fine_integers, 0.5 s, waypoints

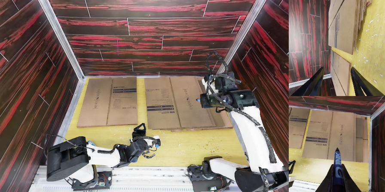R 278 -282 295, 57 4 -82, 8 -100 1, 18. L 224 25 112, 89 -33 -32, -35 -2 -94, 64. Camera -120 35 874, 61 -3 -79, -6 -100 -1
27772,-28240,29506,-29786,-1239,-9359,1784,22369,2524,11161,-13609,16819,-13308,6406

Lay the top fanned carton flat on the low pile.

27772,-28240,29506,-29772,-1258,-9348,0,24340,251,6468,-12840,15668,-12745,6486
